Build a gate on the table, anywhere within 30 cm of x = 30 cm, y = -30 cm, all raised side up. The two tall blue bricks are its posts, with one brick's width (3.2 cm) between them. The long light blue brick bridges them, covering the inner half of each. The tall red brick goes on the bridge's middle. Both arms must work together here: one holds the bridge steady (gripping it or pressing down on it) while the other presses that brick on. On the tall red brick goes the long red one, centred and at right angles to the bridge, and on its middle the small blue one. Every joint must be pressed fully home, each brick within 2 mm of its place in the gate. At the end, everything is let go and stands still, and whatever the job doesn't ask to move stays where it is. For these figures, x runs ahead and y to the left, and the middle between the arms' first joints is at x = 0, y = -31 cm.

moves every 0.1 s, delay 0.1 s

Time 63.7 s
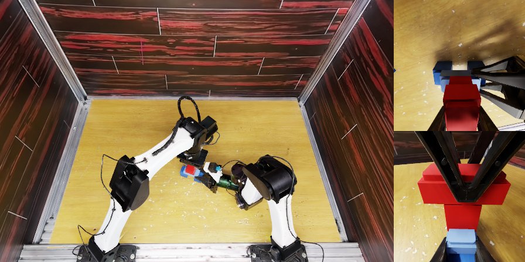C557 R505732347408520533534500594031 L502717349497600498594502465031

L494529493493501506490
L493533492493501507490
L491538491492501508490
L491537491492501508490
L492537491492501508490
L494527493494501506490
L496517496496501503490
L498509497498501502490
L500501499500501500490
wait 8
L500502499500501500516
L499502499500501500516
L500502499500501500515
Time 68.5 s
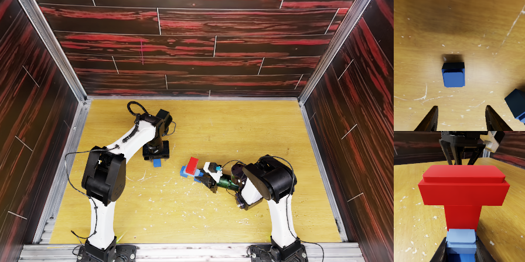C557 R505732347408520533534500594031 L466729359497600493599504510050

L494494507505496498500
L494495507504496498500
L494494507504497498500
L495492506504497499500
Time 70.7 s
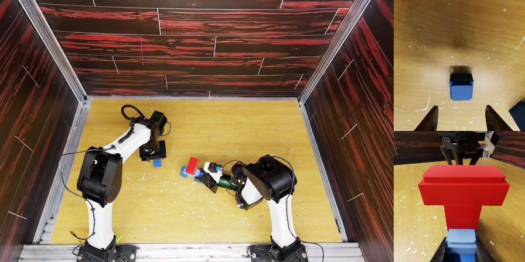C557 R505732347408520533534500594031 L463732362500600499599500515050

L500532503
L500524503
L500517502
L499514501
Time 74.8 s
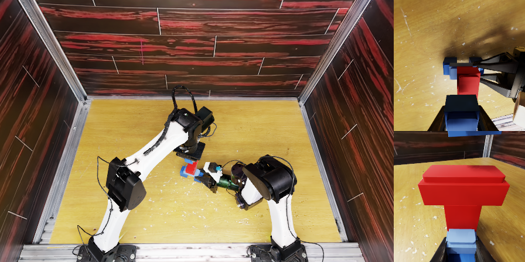C557 R505732347408520533534500594031 L499706351500600501594500465031

L506509496
L504507496
L503506497
L503506496
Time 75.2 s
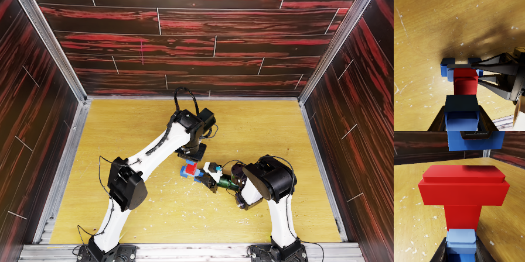C557 R505732347408520534534500594031 L500708350500600500594500465031

L503505496
L503505496
L502504497
L501502498
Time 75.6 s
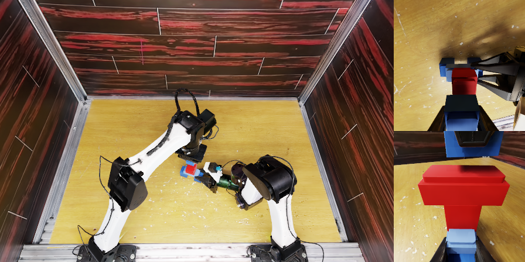C557 R505732347408520534534500594031 L501709350499600500593500464031

hold
hold
hold
hold
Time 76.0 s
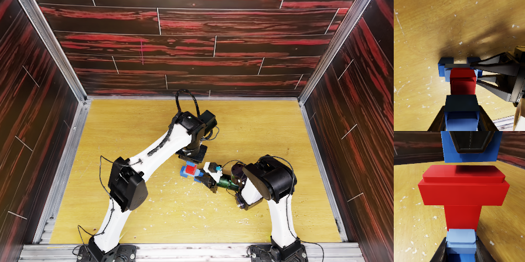C557 R505732347408520534534500594031 L501709349499600500594501465031

L500502498499500501490
L501504496498500502490
L501505496
L500504496
L499500498
L498499498
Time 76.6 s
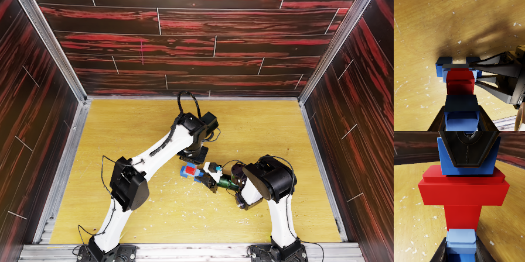C557 R505732347408520534534500594031 L502711349498600499594501465031

L498499498
L498499498
L498499499
L498499499
L499499499
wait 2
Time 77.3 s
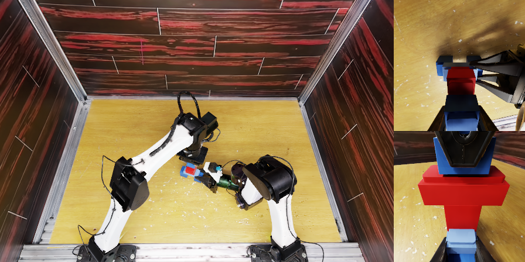C557 R505732347408520534534500594031 L501711348498600498594502465031

L500501500
L500505501499500501490
L500507501
L501507501
L501505501
L501505501
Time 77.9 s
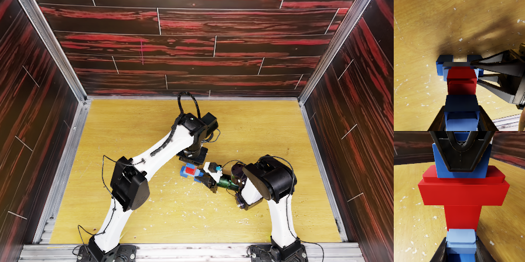C557 R505732347408520534534500594031 L501712348497600497594502465031

L501505501
L501504501
L501504501
L501504501
L501504501
L501504501
L501504501
L501504501
L501504501
L503504503
L506504505501500498490
L507504506
L507504506502500497490
L508504507503500497490
L508504507503500497490
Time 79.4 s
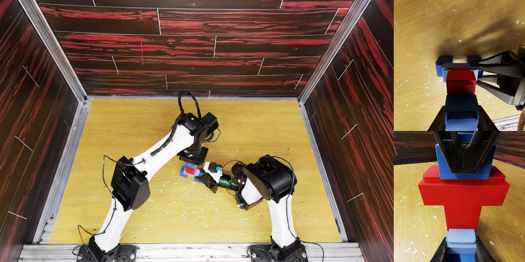C557 R505732347408520534534500594031 L502712348497600497594502465031

L508503507503500497490
L509503507503500497490
L508503507503500497490
L508503507503500497490
L505509504500500499490
L502516501498500501490
L498528497494500505490
L494540493491500508490
L493545492489500509490
L500500500500500500490
L500500500
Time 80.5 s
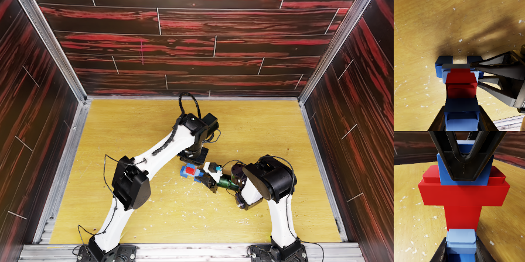C557 R505732347408520534534500594031 L502713348496600496594502465031

L500500500
L500500500
L499499499
L499498499
L500496499
L500496500
L500496500
R499500500500500500526 L500496500
R500500500500500500526 L500496499
R500500500500500500522 L500496500
R498490504504500502500 L499496500
R497485505507500503500 L499496500
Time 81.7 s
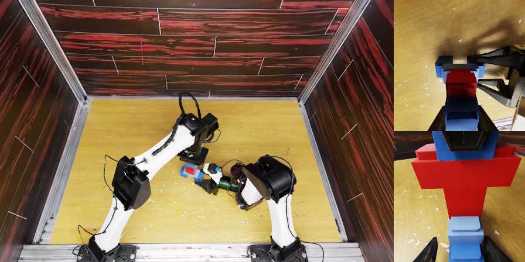C557 R506736346409526532534504594055 L502713348496600496594502465031

R497485505507500503500 L499496499
R497485505507500503500 L499496499500500500516
R497486505506500503500 L500496499500500500516
R497488504505500503500 L500496500500500500515
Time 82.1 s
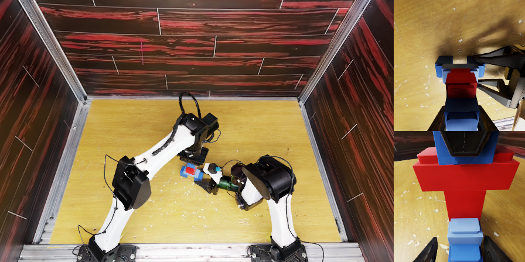C557 R506735346409524533534503594055 L502713348496600496594502465038

R498491504504500502500 L500497500
R498493502 L500498500
R499496501
R507494498
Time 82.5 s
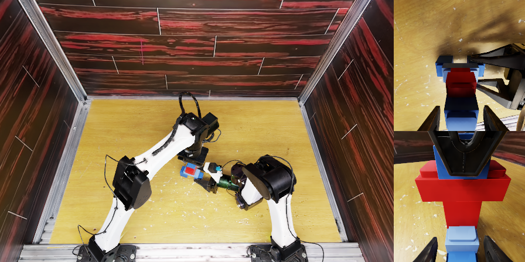C557 R505733347408521533534501594055 L502712348496600496594503465045

R514491495
R523488490 L500492500501500499500
R529489486 L500485500502500498500
R526492485498497499500 L500478500504500496500
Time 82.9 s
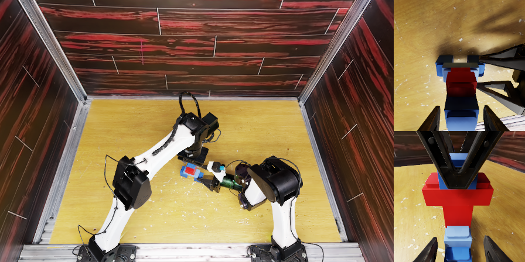C557 R509728347409519536536499593056 L501712348496600496594503465045

R521496484497496499500 L501473500505500495500
R511503485496496498500 L499467499506500494500
R505509486494496498500 L498461498507500493500
R502511489494496498500 L498460498507500493500
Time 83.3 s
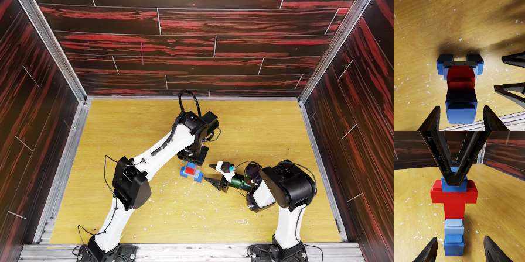C557 R516723346409518537537497593056 L501709348497600497594502465046

R502511491495497498500 L495466495506500494500
R501510491495497498500 L494475493505500495500
R501510492495497498500 L492482491503500497500
R501508493496498498500 L495487494503500497500
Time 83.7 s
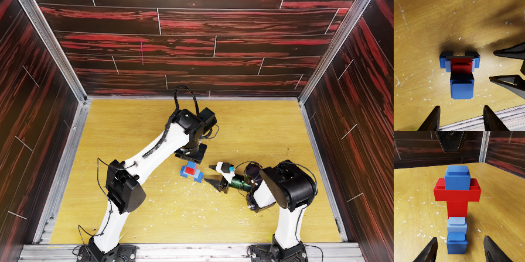C557 R516724345408519535535498594056 L500703347500600501594500465046

R501506495497499499500 L497490496503500497500
R501503497 L496494496502500498500
L496494495
L496492496502500498500
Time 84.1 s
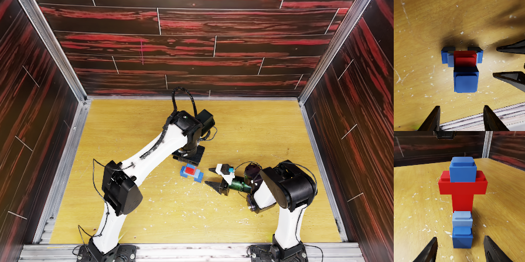C557 R516726343408521533534501594056 L498703345499600499594501465046

L498490497503500497500
L500488499504500497500
L499489499504500497500
L500488500504500497500
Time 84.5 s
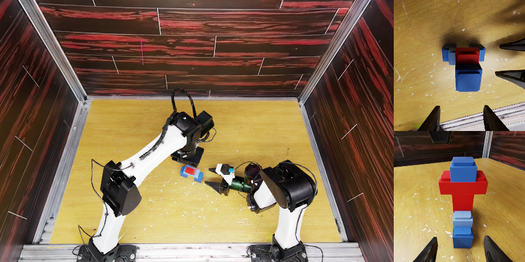C557 R516726343408521533534501594056 L498704344498600499594501465046

L500489500504500497500
L500488500504500496500
L500490500503500497500
L501493500
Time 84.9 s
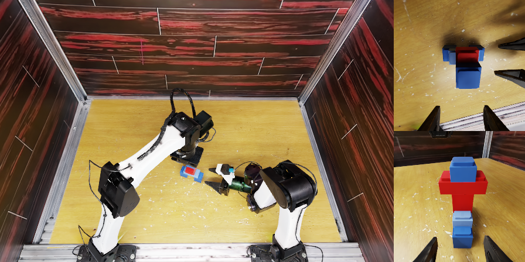C557 R516726343408521533534501594056 L497702344500600501594500465046

hold
L501502501
L501502501
L501502501
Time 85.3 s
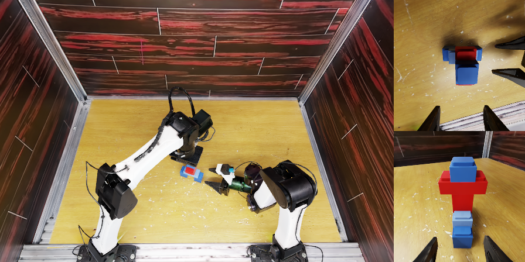C557 R516726343408521533534501594056 L497700344501600502594499465046

L500502501
L500502501
L501502501
L500502500
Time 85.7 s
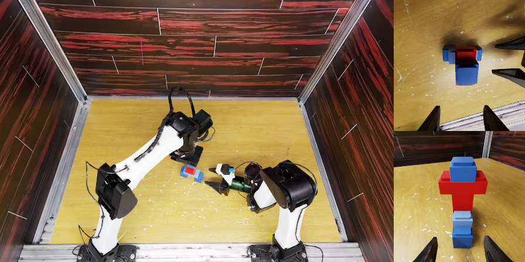C557 R516726343408521533534501594056 L497700344501600502594499465046

hold
hold
hold
hold
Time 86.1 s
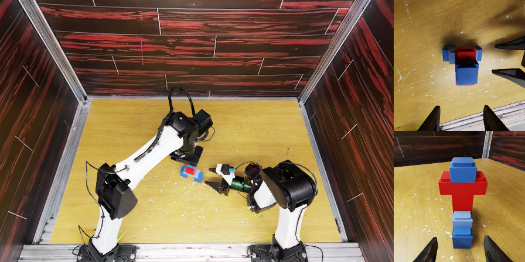C557 R516726343408521533534501594056 L497700344501600502594499465046

hold
hold
hold
